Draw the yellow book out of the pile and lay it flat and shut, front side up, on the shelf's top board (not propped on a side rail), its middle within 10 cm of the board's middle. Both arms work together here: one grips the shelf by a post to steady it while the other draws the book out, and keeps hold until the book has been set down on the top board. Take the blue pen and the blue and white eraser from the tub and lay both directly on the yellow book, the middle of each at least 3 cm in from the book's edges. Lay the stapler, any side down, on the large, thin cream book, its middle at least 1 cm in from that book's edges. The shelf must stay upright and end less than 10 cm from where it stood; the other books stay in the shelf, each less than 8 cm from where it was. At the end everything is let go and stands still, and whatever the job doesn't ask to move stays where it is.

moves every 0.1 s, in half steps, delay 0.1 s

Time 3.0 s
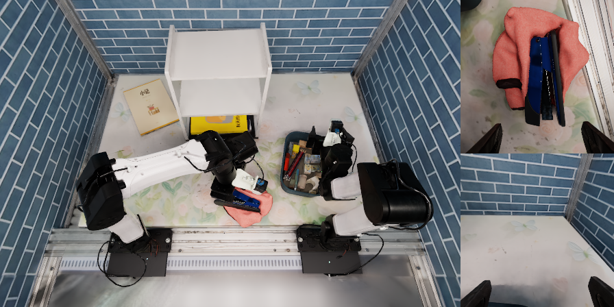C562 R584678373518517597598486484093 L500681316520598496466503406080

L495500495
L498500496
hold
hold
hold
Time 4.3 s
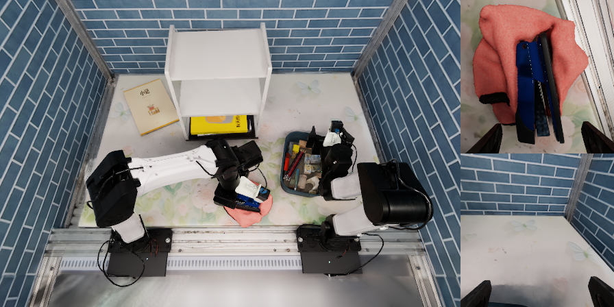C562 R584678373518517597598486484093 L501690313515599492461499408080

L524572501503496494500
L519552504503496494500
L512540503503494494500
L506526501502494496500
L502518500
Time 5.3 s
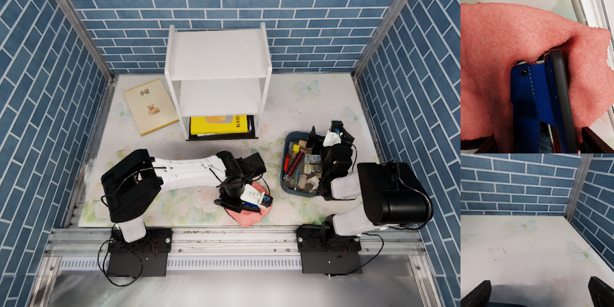C562 R584678373518517597598486484093 L506702312518598494461501408065

L494508499498498502486
L496506498498498500486
L496506498498498502486
L496504500500498500486
L496504500500500500486
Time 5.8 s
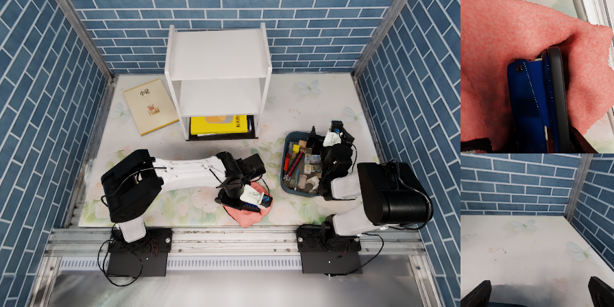C562 R584678373518517597598486484093 L505703312518598494462501407046

L498504500500500500493
L498502500500500500493
L496502500500500502493
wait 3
L502494502500500498490
L506486501502500496490
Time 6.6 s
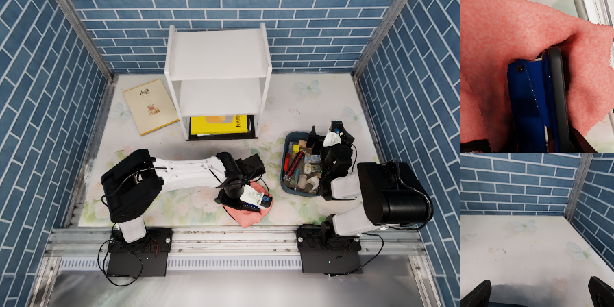C562 R584678373518517597598486484093 L505703312518598494462501407046

L510464503501500494490
L514442502503502492490
L509410507503498492490
L505380509503494490490
L481366522503480488490
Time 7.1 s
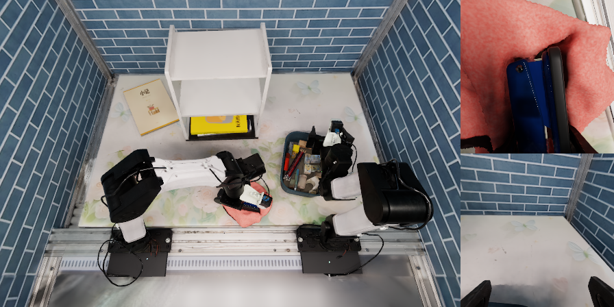C562 R584678373518517597598486484093 L505701312516599493462500407046

L456364534504464485490
L411394551503442488490
L382424559501426492490
L358456561499416494490
L352470562500412496490
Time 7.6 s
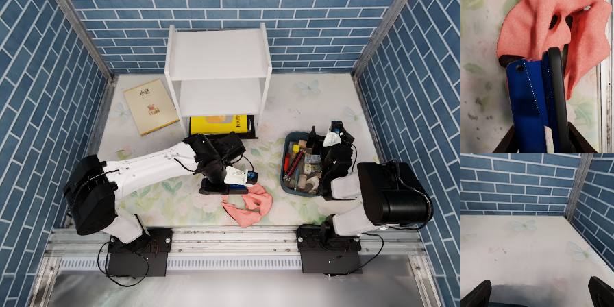C562 R584678373518517597598486484093 L490686321521598501493502400046

L357472566503410494490
L362470571507410491490
L364470575507410491490
L362472577507410493490
L367472581507410495490
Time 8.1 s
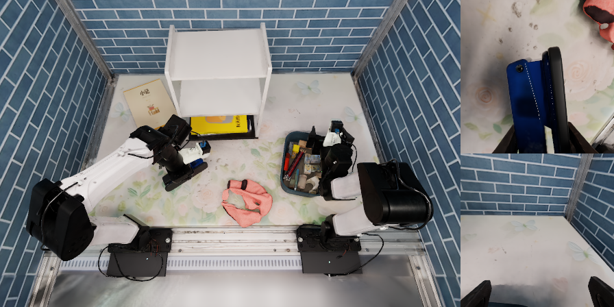C562 R584678373518517597598486484093 L457686335515598511553501415046

L367472585509408495490
L377472596509410495490
L385472613512412497490
L411470644516428498490
L429466664520442498490
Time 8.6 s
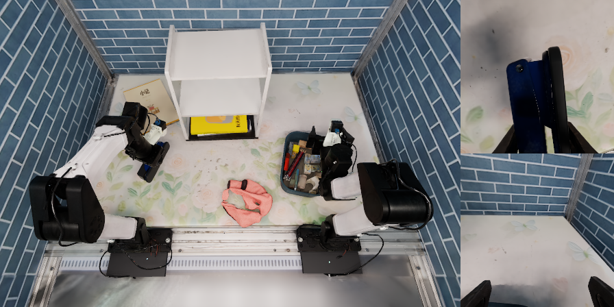C562 R584678373518517597598486484093 L431687347506599512591500458046

L451470681522460497490
L464472688522470499490
L472476689520478500490
L474474686520480500490
L475476672518482500490
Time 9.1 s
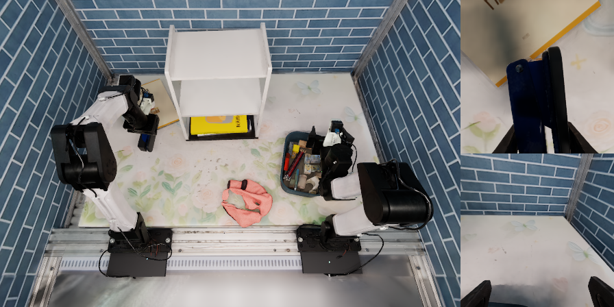C562 R584678373518517597598486484093 L420691382501599515599501485046

L475478656514484500490
L481490627510486499490
L484500605508490499490
L488516570504492500490
L492524551502494500490
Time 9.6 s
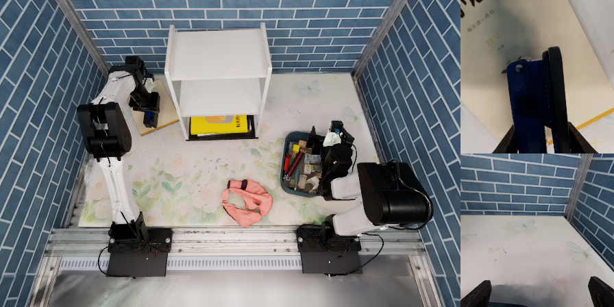C562 R584678373518517597598486484093 L417698410500598519600501492046

L494518533
L493508527506496501490
L493502523506498501490
L494508521
L494506521
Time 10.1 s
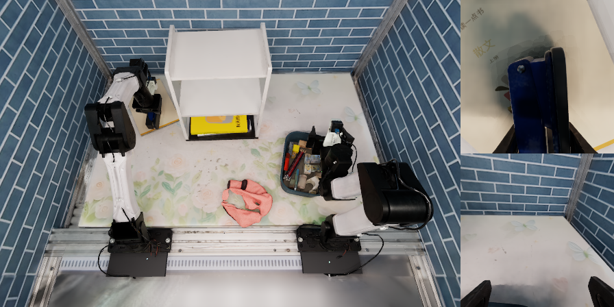C562 R584678373518517597598486484093 L417704412500599515600501494045

L494506521
L494506521
L494506521
L494506521
L496506521
L496506521
L496506521
L496506521504498502529
L494506521504498502529
L498502516504498500519
L504488503
L506490501
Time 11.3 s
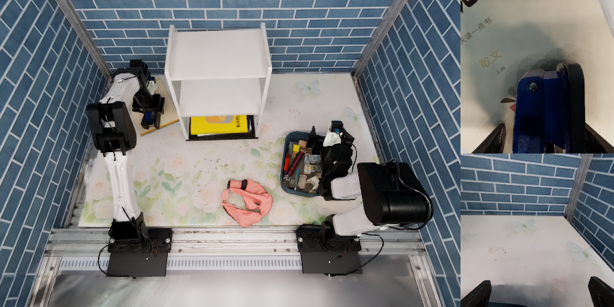C562 R584678373518517597598486484093 L415706414498599517600503495073

L506490499
R500496500 L505468505506500499500
R500492500 L504448514510500499500
R496478498500500498500 L502408518516500500500
R492460499502498496500 L503368522520502500500
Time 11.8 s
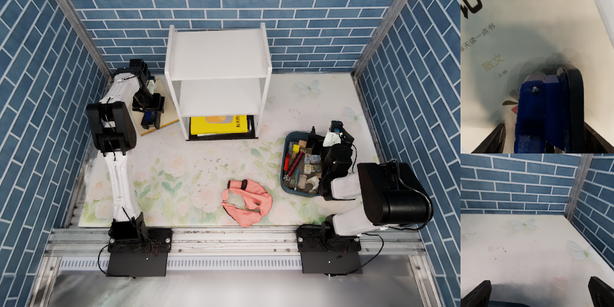C562 R584678373518518597598486484093 L415705416498598519600503496073

R466444498504494483500 L505354505518504498500
R441442497503490473500 L509348489518506496500
R402458492502484453488 L516368466519510492500
R387468485503484439488 L523382457525516489500
R373476481505484427487 L528398450535522486496
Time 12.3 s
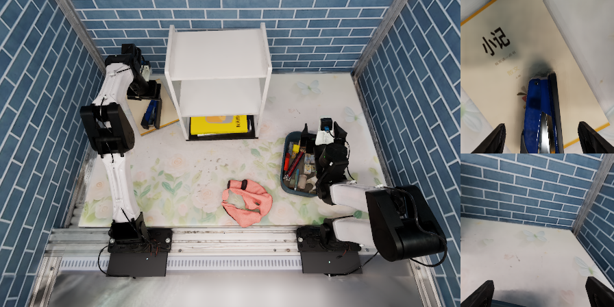C562 R574669371512512599597476492088 L416690418499596528600502495073

R373472481510486420492 L531406458544528483500
R373464481516488417488 L535406459558532479493
R373452485522488419492 L540398463570536477495
R373454485525486422489 L548388460579542474494
R374466487523486425492 L554378461587546473500
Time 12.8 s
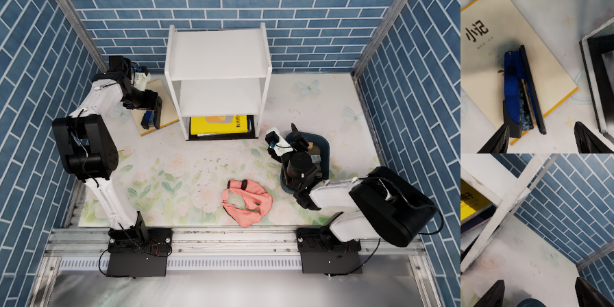C562 R541670366493510599573432512068 L421681403514590542598492483065

R378496487521486427489 L557374459591548471495
R378518487520486429493 L561374452591550471500
R381542486518486433490 L564376446591552471500
R381550484519484437493 L565374440593552473500
R394544487518486447491 L565378436591550473500
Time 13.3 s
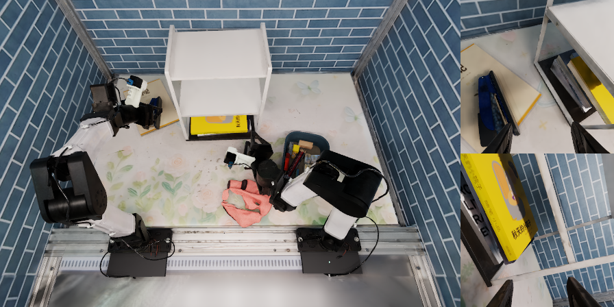C562 R513676362479509597529405515051 L429669390541561568590485459059

R406538487519486453494 L562380432588548475500
R433520492514492468500 L555392437578544476500
R453510496511496478500 L549406438570540477500
R478498499509500489500 L541424443558534481500
R490494501507502495500 L536436445548530484500
